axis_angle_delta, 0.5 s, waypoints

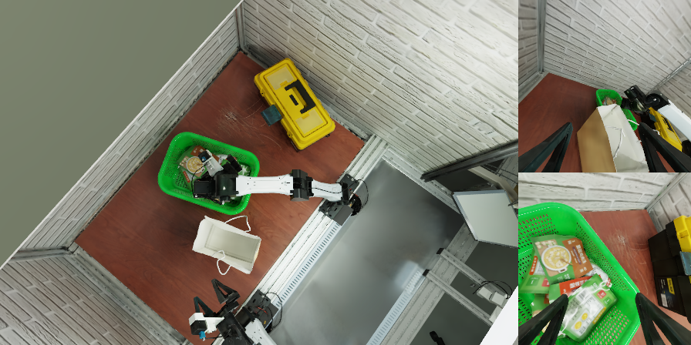R 443 -85 181, 53 -43 -73, -32 -90 30, 87. L 185 258 393, 95 -23 -21, -11 -87 47, 88. Camera 171 26 1443, 11 -14 -98, -78 -62 0

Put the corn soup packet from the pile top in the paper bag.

right position: -3.0 -0.8 -2.4; rotation: 0.23 0.75 0.62 23.1; gripper: 8.0
left position: 0.0 0.0 0.0
